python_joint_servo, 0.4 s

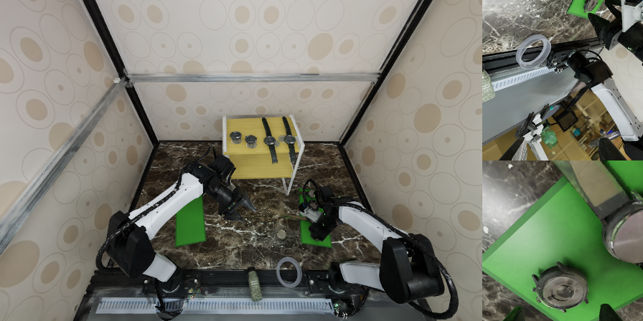R joints 10 73 38 -54 1 -32, 180 -278 46, 0 -1 -100, 66 -75 1, 55. L joints -35 85 75 -66 52 -55, 172 27 234, -32 -73 -60, 38 -68 63, 55. Camera -119 53 876, 64 0 -77, 0 -100 1
right.servo_j([0.177, 1.281, 0.664, -0.935, 0.025, -0.562])
right.gripper.move(0.055)
left.servo_j([-0.603, 1.491, 1.315, -1.153, 0.901, -0.956])
left.gripper.move(0.055)

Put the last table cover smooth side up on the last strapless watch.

right.servo_j([0.094, 1.233, 0.766, -1.086, 0.024, -0.580])
right.gripper.move(0.054)
left.servo_j([-0.835, 1.635, 1.515, -1.154, 0.627, -0.806])
left.gripper.move(0.054)
